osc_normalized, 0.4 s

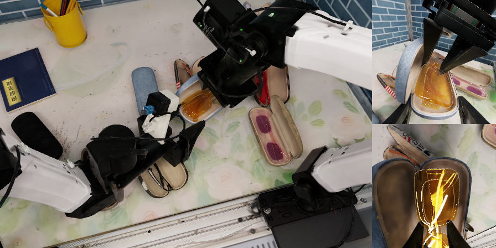R 227 -156 157, 31 22 -93, -83 -41 -38, 28. L 190 -96 141, 51 -85 -12, -85 -52 9, 58. Camera -143 -11 694, 50 -12 -86, -25 -97 -1

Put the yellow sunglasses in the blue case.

[0.001, 0.002, 0.004, 0.003, -0.002, 0.002, 0.09, -0.001, 0.001, -0.002, 0.000, 0.000, 0.000, -0.02]
